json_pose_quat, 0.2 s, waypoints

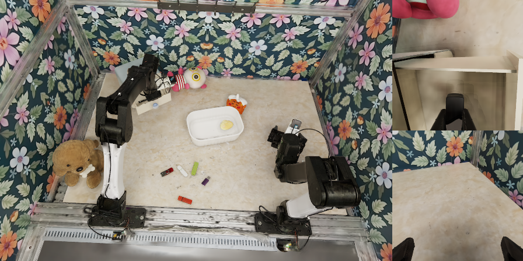R 354 -353 98, 90 -32 -31, -34 -94 1, 92. L 536 236 95, 42 1 -91, -82 -42 -39, 17. Camera -197 30 944, 54 0 -84, 4 -100 2
{"right": {"position": [0.354, -0.353, 0.098], "rotation": [0.104, 0.796, -0.135, 0.580], "gripper": 0.092}, "left": {"position": [0.536, 0.236, 0.095], "rotation": [0.122, -0.824, 0.523, -0.179], "gripper": 0.017}}

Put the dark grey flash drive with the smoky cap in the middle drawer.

{"right": {"position": [0.341, -0.332, 0.096], "rotation": [0.106, 0.813, -0.145, 0.554], "gripper": 0.091}, "left": {"position": [0.535, 0.237, 0.098], "rotation": [0.120, -0.827, 0.519, -0.179], "gripper": 0.030}}
